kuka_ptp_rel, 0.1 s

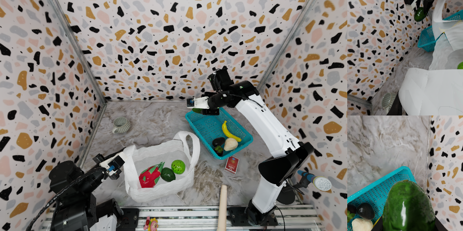R joints 26 109 121 -69 -5 -68, 412 -89 292, 46 31 -83, 87 2 49, 48. L joints 24 19 39 -38 56 52, 184 235 302, 82 -54 -17, -53 -61 -59, 7. Camera -54 60 794, 64 -2 -77, -1 -100 1

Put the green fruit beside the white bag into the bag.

R: PTP_REL {A1 1.60, A2 -0.73, A3 0.15, A4 0.11, A5 0.04, A6 3.12}
R: GRIP(37.5)
L: GRIP(0.0)
